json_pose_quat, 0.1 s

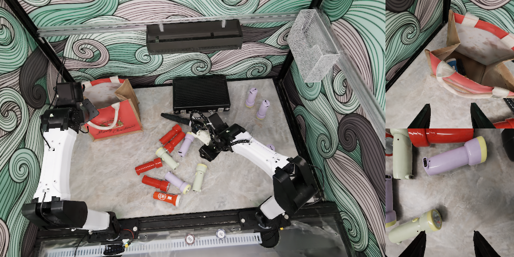R 276 -94 109, 19 34 -92, 73 -68 -10, 57. L 380 358 302, 60 29 -75, 55 -82 13, 46. Camera -111 -27 979, 50 -2 -87, -7 -100 -2
{"right": {"position": [0.276, -0.094, 0.109], "rotation": [0.122, -0.904, -0.381, -0.154], "gripper": 0.057}, "left": {"position": [0.380, 0.358, 0.302], "rotation": [0.045, -0.888, -0.294, -0.351], "gripper": 0.046}}

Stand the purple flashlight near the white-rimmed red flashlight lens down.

{"right": {"position": [0.243, -0.067, 0.101], "rotation": [0.103, -0.916, -0.382, -0.066], "gripper": 0.056}, "left": {"position": [0.379, 0.358, 0.302], "rotation": [0.044, -0.888, -0.294, -0.351]}}
